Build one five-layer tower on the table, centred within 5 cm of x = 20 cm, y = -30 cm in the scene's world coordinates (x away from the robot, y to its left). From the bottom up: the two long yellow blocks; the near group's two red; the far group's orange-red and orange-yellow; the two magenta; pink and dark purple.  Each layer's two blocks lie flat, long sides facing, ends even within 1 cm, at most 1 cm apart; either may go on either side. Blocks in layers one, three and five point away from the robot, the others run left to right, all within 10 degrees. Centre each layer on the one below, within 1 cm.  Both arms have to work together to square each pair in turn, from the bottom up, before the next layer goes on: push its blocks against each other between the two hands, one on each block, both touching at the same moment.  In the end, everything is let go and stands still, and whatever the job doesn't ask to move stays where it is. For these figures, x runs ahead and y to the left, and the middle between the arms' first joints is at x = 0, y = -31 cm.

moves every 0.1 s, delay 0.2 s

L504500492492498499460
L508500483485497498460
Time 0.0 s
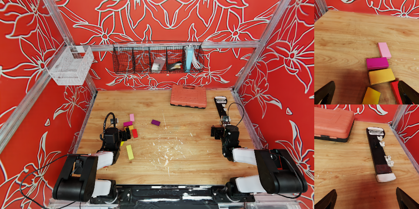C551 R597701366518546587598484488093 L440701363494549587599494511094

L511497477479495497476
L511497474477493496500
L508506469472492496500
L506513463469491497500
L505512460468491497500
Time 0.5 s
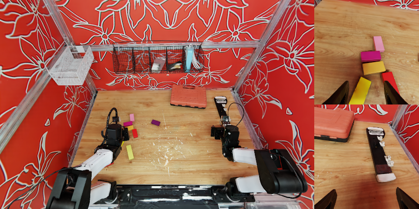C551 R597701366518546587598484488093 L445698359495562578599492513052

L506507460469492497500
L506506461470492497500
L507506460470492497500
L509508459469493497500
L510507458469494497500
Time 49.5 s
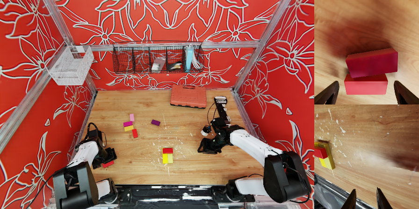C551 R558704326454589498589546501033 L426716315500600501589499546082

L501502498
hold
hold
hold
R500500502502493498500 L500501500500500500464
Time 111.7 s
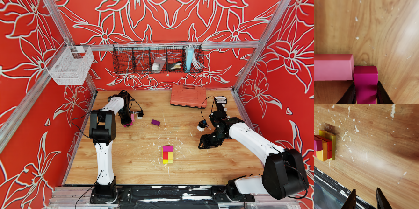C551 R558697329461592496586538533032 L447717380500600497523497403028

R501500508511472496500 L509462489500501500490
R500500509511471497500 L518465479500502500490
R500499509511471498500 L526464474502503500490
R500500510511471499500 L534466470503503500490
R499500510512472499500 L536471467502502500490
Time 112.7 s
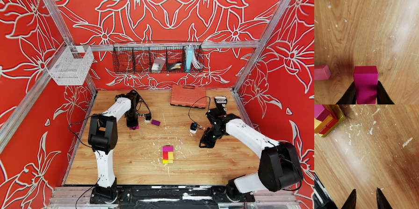C551 R559698333467594497547519586032 L462705365500600494516494401028

R497498514511472507500 L532480473504499499490
R496498514511472509500 L532481473504499499490
R494498513510472510500 L531482472504499499490
R494497512509472511500 L530482470504499499490
R494497512509472511500 L530482471504499499490
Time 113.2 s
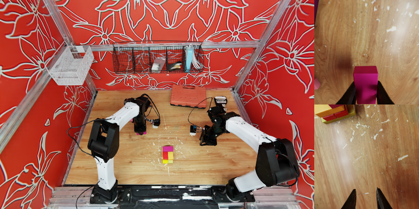C551 R560699337463593497516509598032 L474702355499600494511495401028

R494496508506479509500 L531481471504499499490
R495497503503486507500 L530483471503499499490
R495497500501492505500 L529484469503499499490
R496497499499496504500 L527485467
R497498499498498503500 L527484467502499499490
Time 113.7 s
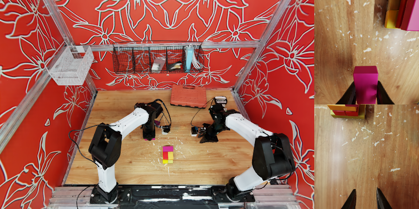C551 R559699340457590496491500600032 L488699344499600496506496400028

R497498499498499503500 L527484468
R498498499498500503500 L527485468502498499490
L527485469502498499490
L529486470503499498490
L530486471503499498490
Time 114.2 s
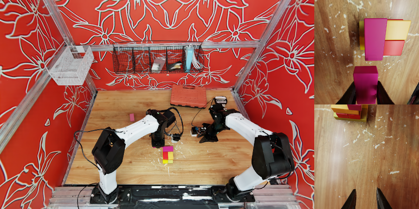C551 R558698340455589495488500599032 L500699332498600496502496400028

L521486482503498498490
L519492486503497498490
L516499487502497499490
L516503487502498499490
L514502490
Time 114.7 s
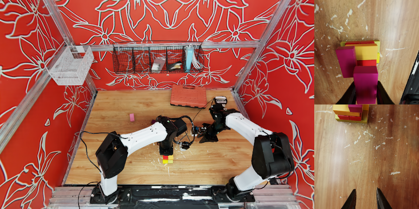C551 R558698340454588494488501599032 L509697322499600497500497400028

L510505495502498499490
L506507500502497499490
L504509501502497499490
L502511500
L501510499
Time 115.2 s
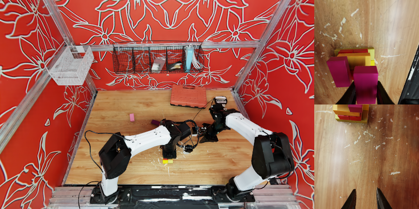C551 R558698340454588494488501599032 L513700319499600497500497400028

L502509499
L502509499
L502508500
L502505500
L502502500
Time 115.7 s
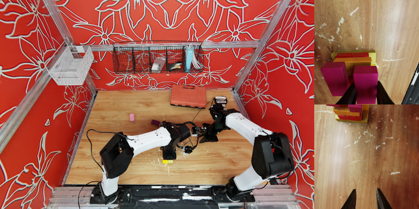C551 R558698340454588494488501599032 L513704319499600497500497400028

hold
hold
hold
hold
hold
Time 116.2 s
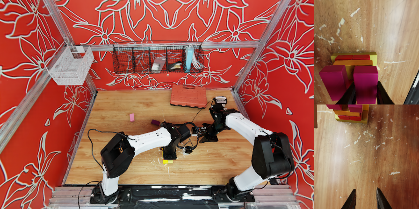C551 R558698340454588494488501599032 L514705320499600497501497400028

hold
hold
L499498500
L499498501
L500498501
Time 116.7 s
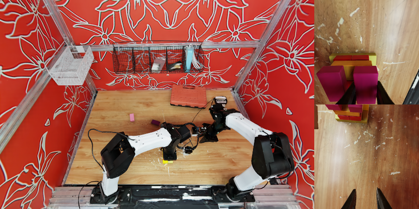C551 R558698340454588494488501599032 L514705319499600497502497400028

L500497501
L501497501
L501497500
L501497500
L501497500
L501497500
L501497500
L501497500
L501498500
hold
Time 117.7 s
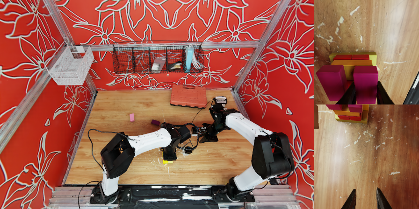C551 R558698340454588494488501599032 L513705319499600498502498400028

hold
hold
R486501502 L500499501500500499514
R473501503 L500498501500500499507
R460501504 L500488501502500497500
R454501506 L500480500503500495500
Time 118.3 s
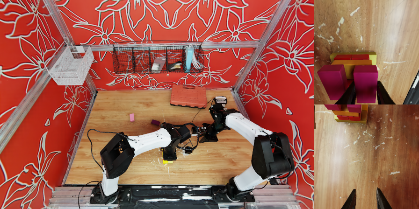C551 R557698340454588494489501599032 L514705319499600498502498400034

R454500508 L499470500501500498500
R455500510501503500500 L498466500499500501500
R455500510501503500500 L498478486498500504500
R455500510501503500500 L495492470497500505500
R455500509501503500500 L492511459496500506500
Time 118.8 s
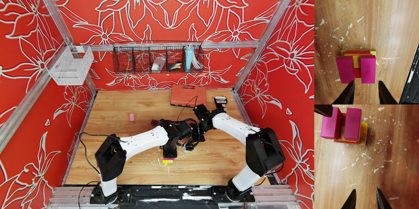C551 R539699340455589492486502599032 L515695320505600502502502400035

R454501508501503500500 L490521458497499506500
R468500506501503501500 L492518475498497504500
R471503505501503501500 L496524490499497502500
R474504504 L501526501500497500500
R472505505 L501530503
